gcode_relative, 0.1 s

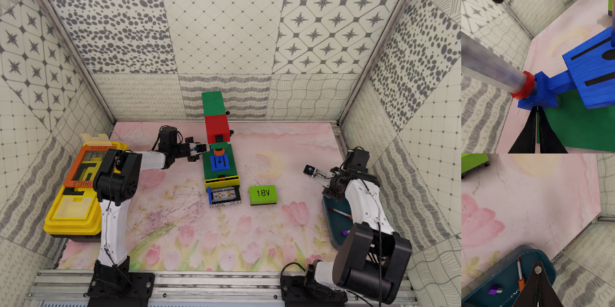R 314 -392 127, 47 -3 -88, 78 -46 43, 2. L 519 64 80, 42 -85 -32, -76 -14 -64, 5. Camera -120 -50 883, 60 2 -80, 2 -100 0

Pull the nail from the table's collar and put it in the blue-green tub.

T1 G91 G1 X-1.1 Y-8.6 Z-1.0 A-1.3 B0.4 C0.7 S0.0
T2 G91 G1 X0.0 Y0.0 Z0.0 A0.0 B0.0 C0.0 S0.0
